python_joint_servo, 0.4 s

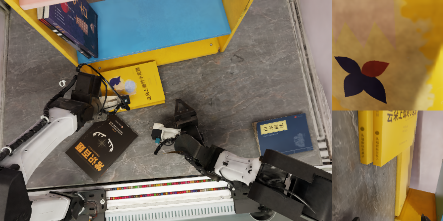R joints 59 102 23 49 42 -68, 279 -63 54, 91 19 -37, 37 6 93, 58. L joints -19 99 51 -25 -9 66, 327 217 14, 31 5 -95, -95 -9 -31, 0. Camera 142 -7 756, 18 -1 -98, -9 -100 0
right.servo_j([1.022, 1.780, 0.397, 0.852, 0.736, -1.182])
right.gripper.move(0.058)
left.servo_j([-0.330, 1.725, 0.888, -0.436, -0.157, 1.158])
left.gripper.move(0.000)

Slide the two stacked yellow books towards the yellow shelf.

left.servo_j([-0.454, 1.795, 0.996, -0.481, -0.201, 1.026])
